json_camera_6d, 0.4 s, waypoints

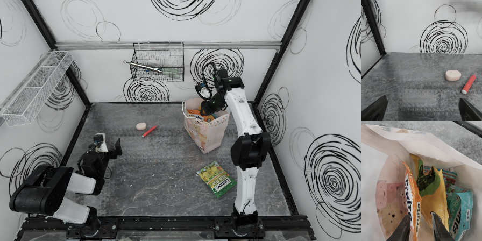R 117 -41 866, -37 37 85, 79 -36 50, 28. L -355 101 882, -3 -67 74, 100 -2 2, 93. Camera 879, 0 -64 -77
{"right": {"position": [0.117, -0.041, 0.866], "rotation": [-0.492, -0.856, 0.162, 0.790, -0.360, 0.497], "gripper": 0.028}, "left": {"position": [-0.355, 0.101, 0.882], "rotation": [-0.001, -0.738, -0.675, 1.000, -0.018, 0.018], "gripper": 0.093}}

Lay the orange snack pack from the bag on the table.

{"right": {"position": [0.112, -0.019, 0.877], "rotation": [-0.504, -0.833, 0.227, 0.785, -0.331, 0.524], "gripper": 0.023}, "left": {"position": [-0.355, 0.101, 0.882], "rotation": [-0.001, -0.738, -0.675, 1.000, -0.018, 0.018], "gripper": 0.093}}
